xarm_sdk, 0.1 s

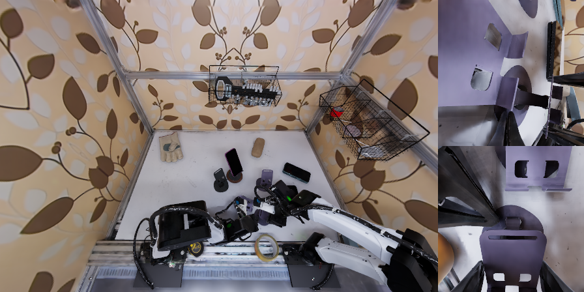R 146 -167 47, 8 24 -97, 94 -33 0, 57. L 134 -111 14, 41 -72 -56, -2 -63 78, 0. Camera -61 63 802, 64 1 -77, 1 -100 0
right.set_servo_cartesian([146.0, -167.4, 46.8, -179.7, -14.3, 70.6])
right.set_gripper_position(521)
left.set_servo_cartesian([134.3, -111.3, 13.8, 125.9, -15.9, 18.6])
left.set_gripper_position(0)

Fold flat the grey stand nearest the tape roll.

right.set_servo_cartesian([124.6, -196.1, 25.0, -177.8, -2.6, 69.6])
right.set_gripper_position(153)
left.set_servo_cartesian([129.3, -95.6, -11.1, 131.8, -15.9, 16.4])
